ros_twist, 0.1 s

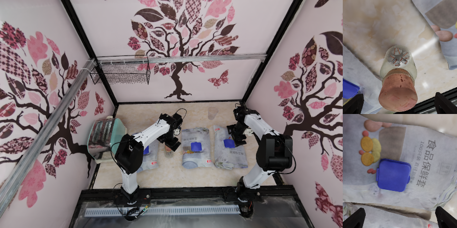R 297 -321 111, -2 0 -100, -99 -12 2, 91. L 260 96 121, -4 4 -100, -62 -78 -1, 91. Camera -139 61 914, 64 1 -77, -2 -100 -3

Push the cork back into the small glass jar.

right_twist: {linear: {x: 0.000, y: 0.000, z: 0.000}, angular: {x: 0.00, y: 0.00, z: 0.00}}
right_gripper: {position: 0.092}
left_twist: {linear: {x: 0.012, y: -0.008, z: 0.048}, angular: {x: -0.09, y: -0.06, z: 0.00}}
left_gripper: {position: 0.092}
